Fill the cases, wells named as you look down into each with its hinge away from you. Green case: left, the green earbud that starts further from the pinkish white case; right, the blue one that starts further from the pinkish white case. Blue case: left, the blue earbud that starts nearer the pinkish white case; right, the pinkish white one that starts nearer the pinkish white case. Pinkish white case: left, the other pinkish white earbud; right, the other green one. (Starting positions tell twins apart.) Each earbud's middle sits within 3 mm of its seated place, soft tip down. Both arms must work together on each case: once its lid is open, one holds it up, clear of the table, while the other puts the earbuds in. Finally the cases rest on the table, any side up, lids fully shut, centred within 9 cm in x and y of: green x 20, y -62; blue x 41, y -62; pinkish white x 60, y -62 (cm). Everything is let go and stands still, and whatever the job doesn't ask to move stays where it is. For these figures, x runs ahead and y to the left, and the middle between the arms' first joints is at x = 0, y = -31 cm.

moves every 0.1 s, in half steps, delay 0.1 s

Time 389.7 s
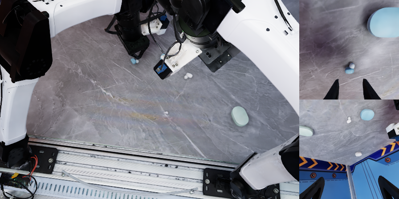C565 R532611337527585545437480575088 L489663367506600504548501412036

L473528497491500511500
L477528497491500511500
L479526497493498509500
L481524496493498509500
L482520498495498507500
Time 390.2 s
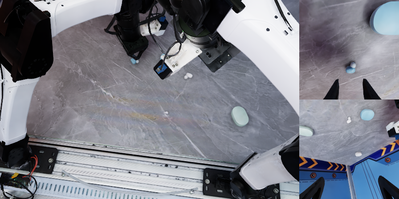C565 R532611337527585545437480575088 L488664367504600503548500412036

L482520498495500507500
L486516498497500504500
L491510495
L495508493
L497504494
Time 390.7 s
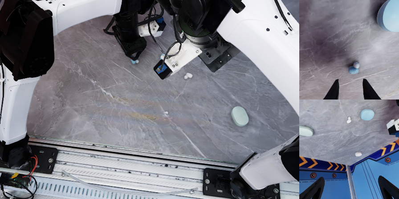C565 R532611337527585545437480575088 L486666367502600501549500413036

L499502496
hold
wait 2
L504508498500502500500
L505518495500506500500
L505526495500506500500
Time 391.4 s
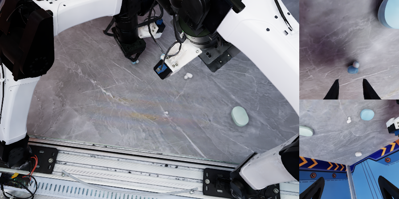C565 R532611337527585545437480575088 L485667366501600500548500412036

L508528497
L510526501
L510522503502504498500
L511520505
L510520503
